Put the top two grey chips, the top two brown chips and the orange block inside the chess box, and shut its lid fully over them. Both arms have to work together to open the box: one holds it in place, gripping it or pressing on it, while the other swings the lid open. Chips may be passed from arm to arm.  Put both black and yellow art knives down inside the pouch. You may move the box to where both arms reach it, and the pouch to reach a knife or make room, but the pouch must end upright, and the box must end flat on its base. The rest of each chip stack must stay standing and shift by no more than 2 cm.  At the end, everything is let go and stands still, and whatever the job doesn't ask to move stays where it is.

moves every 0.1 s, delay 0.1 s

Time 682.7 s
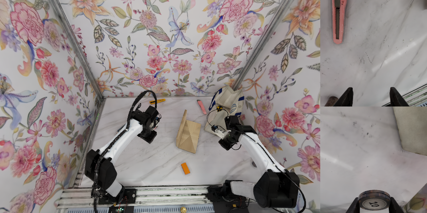C551 R600696338513598517580479556039 L486683341508600503580495441049

R450508549512531498490
R454505556512536499490
R456506558510539501490
R463508558506542503490
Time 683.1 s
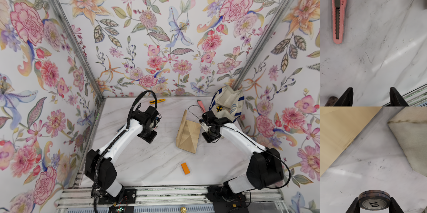C551 R582698352518596519591476534039 L486683341508600503580495441049

R468510554502543505490
R476512549498542509490
R480514543495540513490
R485515537493536518490
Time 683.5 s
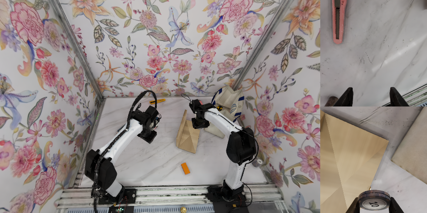C551 R570699372517597516598483496039 L486683341508600503580495441049

R491516535492534522490
R497516519492524516490
R497515505493515510490
R495514495494506504490
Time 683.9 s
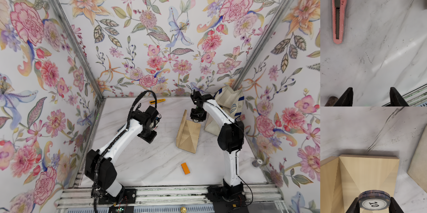C551 R569700384503600509593501464039 L486683341508600503580495441049

R494512496496502502490
R496511499
R496511501
R497511501
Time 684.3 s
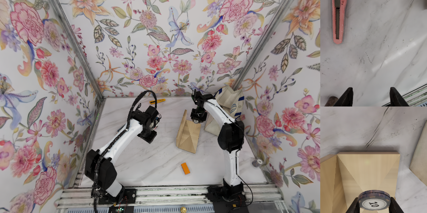C551 R568701383500600507593502462039 L486683341508600503580495441049

R498510501
R498506502
R500501502
hold
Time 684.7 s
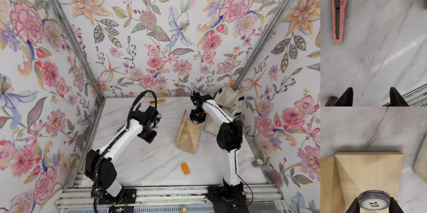C551 R567703383501600505593501462039 L486683341508600503580495441049

hold
hold
hold
hold
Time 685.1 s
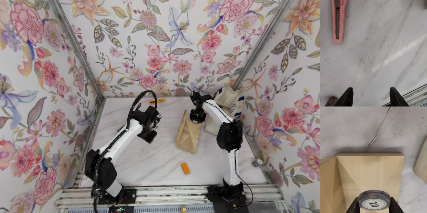C551 R567703383500600506593502462039 L486683341508600503580495441049

hold
R500512498
R500521498
R499522498
R498517502
R496513505503499501490
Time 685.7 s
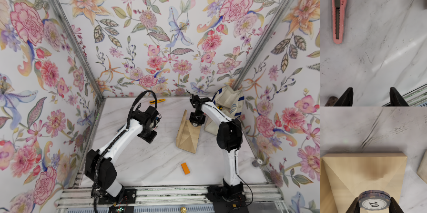C551 R567710381501600503593500463039 L486683341508600503580495441049

R497513504
R497511504
R497510503
R497509502
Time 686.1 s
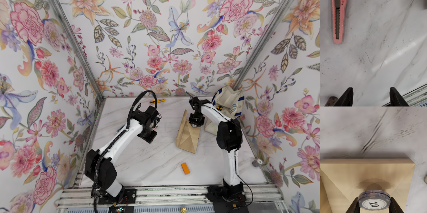C551 R567714382501600504593501463039 L486683341508600503580495441049

R498509501
R498510500
R499511500
R499509500
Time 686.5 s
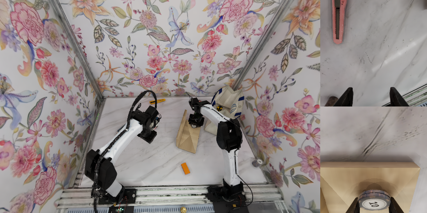C551 R567716382501600505593501463039 L486683341508600503580495441049

R499506500
R499504500
R499504499
R499504499
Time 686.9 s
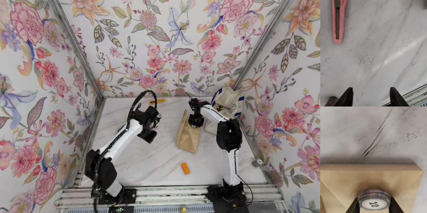C551 R567717382500600506593502463039 L486683341508600503580495441049

R499504499
R499504499
R499502499
hold
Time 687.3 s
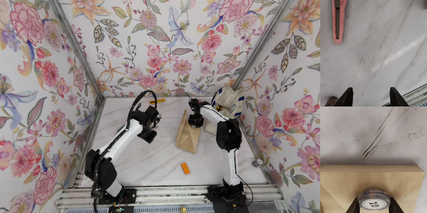C551 R567718382501600505593501463039 L486683341508600503580495441049

hold
hold
hold
R500500500500500500514
R500500500500500500511
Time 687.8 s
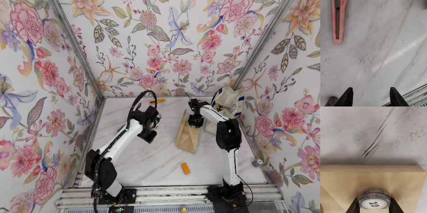C551 R566718382501600505593501463040 L486683341508600503580495441049

R500500500500500500508
hold
hold
hold
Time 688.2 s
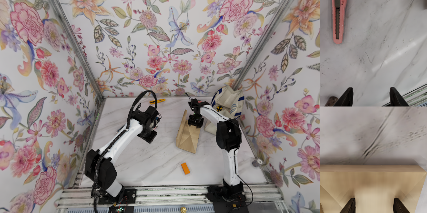C551 R566718382501600505593501463049 L486683341508600503580495441049

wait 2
R500481499
R500463498
R496456485498498500500
R493456473497495500500
R488466449494492499500
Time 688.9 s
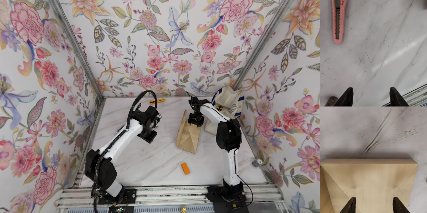C551 R566713381501600503593500464049 L486683341508600503580495441049

R484470434494489499500
R482476427496487499500
R480479430499487500500
R481483434502487502500
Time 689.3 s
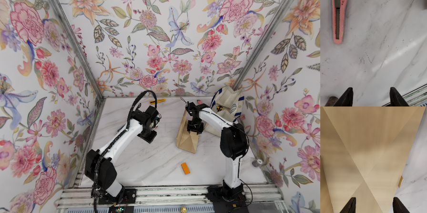C551 R561708360504600494597495475049 L486683341508600503580495441049

R480485438505487504500
R480487439507486505500
R479488440508486506500
R477490442507484507500
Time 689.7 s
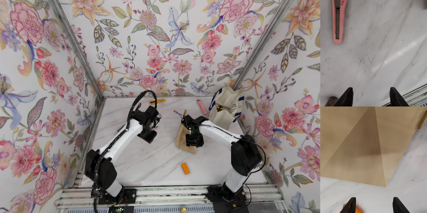C551 R554707333505600495600495496049 L486683341508600503580495441049

R476492442506483508500
R470494444503478506500
R466496444501473505500
R474496466501481504500
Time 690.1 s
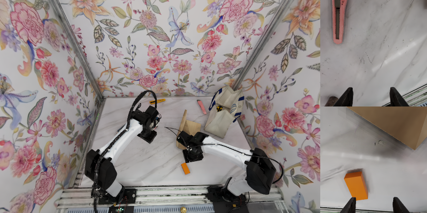C551 R546706312502600497597499523049 L486683341508600503580495441049

R488496484501491503500
R498494500502500503500
R501494503502501502500
R501494503502501502500
